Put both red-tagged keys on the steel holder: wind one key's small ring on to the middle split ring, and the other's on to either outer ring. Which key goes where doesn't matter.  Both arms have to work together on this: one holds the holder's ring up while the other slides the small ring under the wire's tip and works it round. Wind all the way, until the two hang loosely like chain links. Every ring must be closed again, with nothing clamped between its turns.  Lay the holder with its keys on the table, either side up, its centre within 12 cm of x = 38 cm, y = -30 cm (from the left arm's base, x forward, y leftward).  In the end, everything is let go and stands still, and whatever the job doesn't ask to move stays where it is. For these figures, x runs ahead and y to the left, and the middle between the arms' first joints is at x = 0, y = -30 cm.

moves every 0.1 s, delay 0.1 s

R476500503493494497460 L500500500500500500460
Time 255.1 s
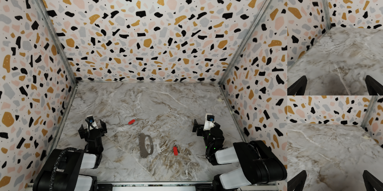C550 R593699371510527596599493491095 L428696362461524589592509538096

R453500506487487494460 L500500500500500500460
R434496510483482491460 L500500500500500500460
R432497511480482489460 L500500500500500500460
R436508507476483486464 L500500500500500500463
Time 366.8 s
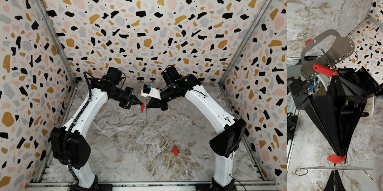C550 R507658364431572497501505600002 L500654366578561511535442573002

hold
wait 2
L500499501511509497500
L500499502523517493500
L501499502532525490500
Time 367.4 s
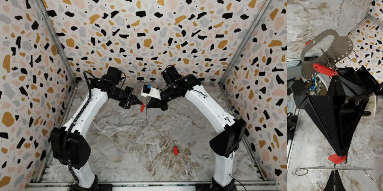C550 R507657364431572497501505600002 L500654366579560511539436567002

L501499501537529488500
L503493500541532486500
L505493499543534485500
L505497498526522486500
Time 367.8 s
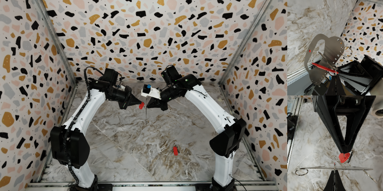C550 R507657364431572497501505600002 L499654367587549507545416529002

L504500498508509488500
L503498496495499490500
L501496496488494491500
L500492496484491491500
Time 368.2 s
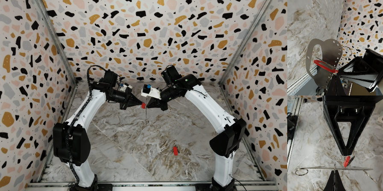C550 R507657364431572497501505600002 L500657368590544504541412525002

L500488496483490491500
L500486496488493492500
L500487496493496493500
L500489495497498494500
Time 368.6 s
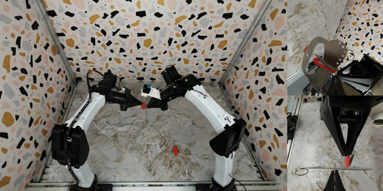C550 R507657364431572497501505600002 L500657368591541507535415540002

L500491494498500495500
L500491494499500496500
L500490494500501496500
L500491494500501496500
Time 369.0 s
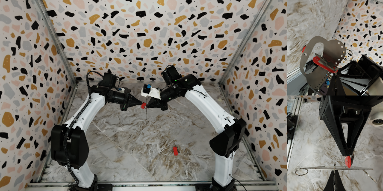C550 R507657364431572498501505600002 L500656368592539507533415542002

L500494496
L500498498
hold
L500502500
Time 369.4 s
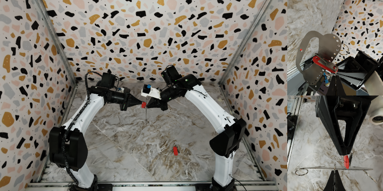C550 R507657364431572498501505600002 L500654367593536507531414541002

L500503500
L499502501
L500502501
hold
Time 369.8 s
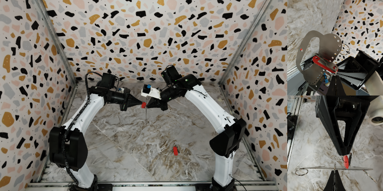C550 R507657364431572498501505600002 L500654367593536507531414541002

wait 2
L502501500494496503500
L503502500487492505500
L505502499482488508500
L505502499479486510500
L506500496479485510500
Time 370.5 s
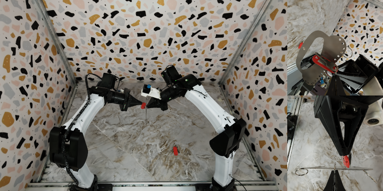C550 R507658364431572498501505600002 L501656366591541508530423556002

L504497495480485509500
L502498495484487508500
L500497497490490506500
L499496499495493505500
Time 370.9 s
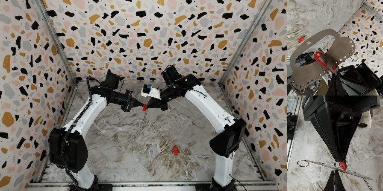C550 R507658364431572498501505600002 L502656365587548509528435571002

L499495500498496504500
L500495500500497503500
L500495500501498503500
L501496500
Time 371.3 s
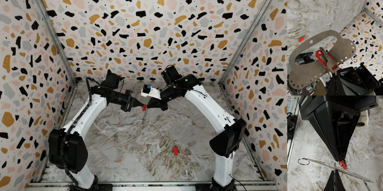C550 R507658364431572498501505600002 L502656365586550511527437573002

L500496500
L500498500
hold
hold
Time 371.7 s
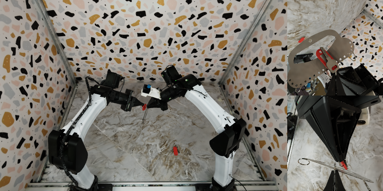C550 R507658364431572498501505600002 L502655365585551512528437573002

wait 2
L502499499
L503497498
L503497497
L502498497
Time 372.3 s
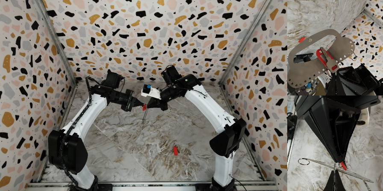C550 R507658364431572498501505600002 L503655364585551511528437573002

L500498497
L500499497
L500501498
L500503498
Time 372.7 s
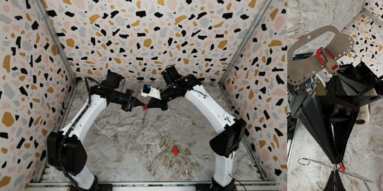C550 R507658364431572498501505600002 L503653363585551512528436572002

L500505499
L500505499
L500505500
L500505500
L500505500
L500505500
L500504500
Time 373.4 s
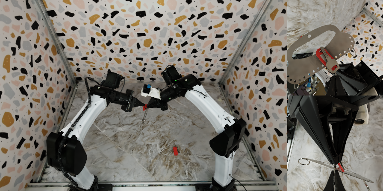C550 R507658364431572498501505600002 L503654363585551512528437572002

L500503500
hold
hold
hold
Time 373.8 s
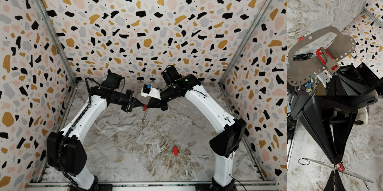C550 R507658364431572498501505600002 L503655363585552512528437573002

hold
L500499498
L500499497
L500499496
L500499495
L500498495
L500498494
L501498495
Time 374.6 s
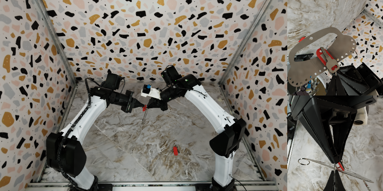C550 R507658364431572497501505600002 L502655363585552513528437572002

L501498495
L501498495
L501498495
L501498496
L501498496
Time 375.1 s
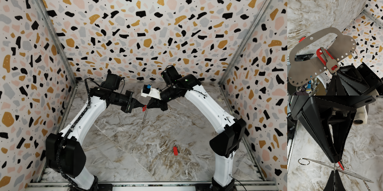C550 R507658363431572497501505600002 L502655363585552513527437572002

L502498496
L502498496
L500499496
L499501496
L498502496
L497503496
R499500502 L497503496
R499500503 L497504497
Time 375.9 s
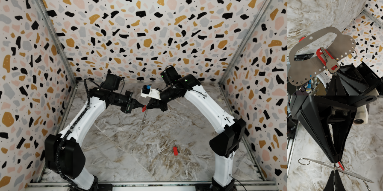C550 R506658363431572496500506600002 L502655362584552514527437572002

R500500503 L497504497
R500500503 L498503498
R500500503 L499502498
R500500503 L499502498
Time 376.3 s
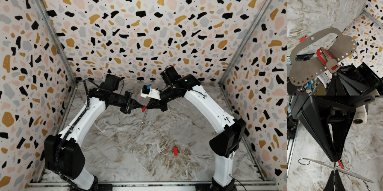C550 R506658363431572496500506600002 L501655362584552514527437573002

R500500503 L499502498
R500500503 L499502498
R500500503 L499502498
R500500502 L499502497
L500502497
L500502497
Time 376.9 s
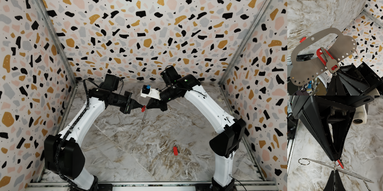C550 R506658363431572496500505600002 L501655362585551514527436572002

L501502497
L501502498
L501501498
R500500502 L501501498
L501501498
R500500502 L500501498502504500500
L500502499507507500500
R500500502 L499502499511509500500
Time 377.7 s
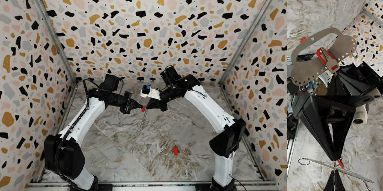C550 R506658363431572496500506600002 L501655362585551513529434569002

R500500502 L500502500513511500500
R501500503 L499503500514512500500
R501500503 L499504501514512500500
R502500503 L499504502514512500500
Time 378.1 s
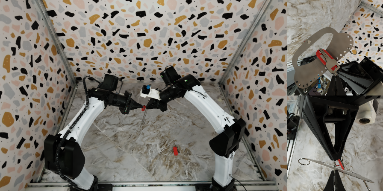C550 R506658362430572496500506600002 L500655362587549511535424555002

R502500503 L499505502514512501500
R502500503 L500505502510508501500
R502500503 L500505502505505502500
R502500504 L499505502502502502500
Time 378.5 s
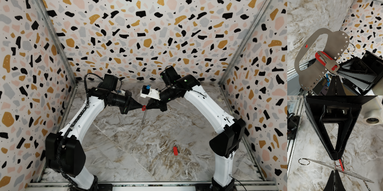C550 R506658362430572495500506600002 L500655362588547509539418542002

R502500504 L499505502
R502499504 L499504502
R502499504 L499504502
R502499504 L499504502
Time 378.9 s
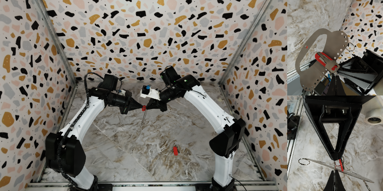C550 R506658362430572495500506600002 L500655362588547509540418540002

R502499504 L499504502
R502499504 L500505503
R502499504 L501506503
R502499504 L501506503
R502499504 L502507504
R502499504 L503508504
R502499504 L503508504
R502499504 L503509504497500502500
R502499504 L503509504497500502500
R501499503 L503509503497499502500
R501499503 L502508503
R501499503 L502507503
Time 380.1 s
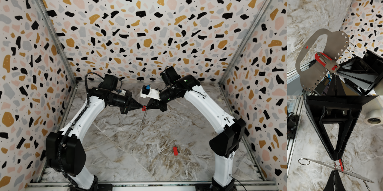C550 R506658362431572496500506600002 L501656362588546508540418541002

R501499503 L502507502498499502500
R501499503 L502507502
R501499503 L502507502
R501498503 L501508502
R501499503 L501509502
R501499503 L500510502
R501498502 L499512502498499502500
R501499502 L499513502498499502500
R500498502 L498513502498499502500
R500498502 L498512502497499503500
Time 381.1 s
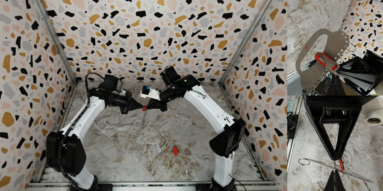C550 R506658363431573497501505600002 L501656362589546509539417540002

R500497501 L498512501497499503500
R500497501 L498512501497499503500
R500497501 L498512501497499503500
R500497501 L497512501497499503500
R500497501 L497512501497499503500
R500497501 L498512501497499503500
R500498501 L498512501497499503500
R500497501 L497513502501502503500
R500497501 L497513502506504503500
R500497501 L497514502509507503500
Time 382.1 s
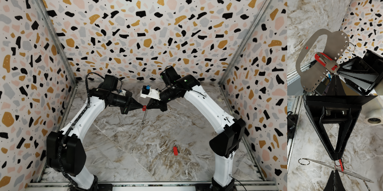C550 R506658363431573497501505600002 L501656362589545508540416536002

R499497501 L496515502510508503500
R500497501 L496516502511508503500
R499497501 L496516502511508504500
R500496501 L496516501512508504500
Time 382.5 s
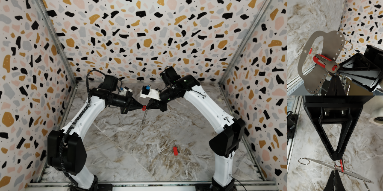C550 R506659363432573496501505600002 L501656362590544507542411521002

R500496501 L495517501511509504500
R500496501 L495517501507506505500
R499496501 L495517501502503505500
R499495501 L495516502499500505500
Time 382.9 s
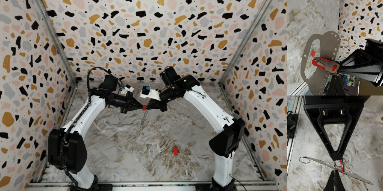C550 R506659363432573496501506600002 L501657362591542504542409506002

R499495501 L495516502497499505500
R499495501 L495516502496498505500
R499495501 L495516502496498505500
R499495502 L495516502495498505500
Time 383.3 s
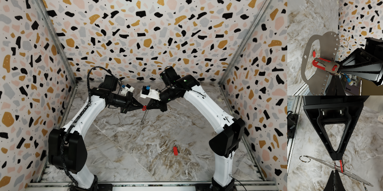C550 R506659363432573496501506600002 L501657362591542504542409504002

R499495501 L495516502495498505500
R499495501 L496516502495498505500
R499495501 L497517503495498505500
R499494501 L498518503495498505500
R499495501 L498519504495498505500
R499495501 L499520504495498506500
R499495501 L500520505496498506500
R499494501 L501520505496498506500
R499494501 L501521506496498506500
R498494501 L502522506496498506500
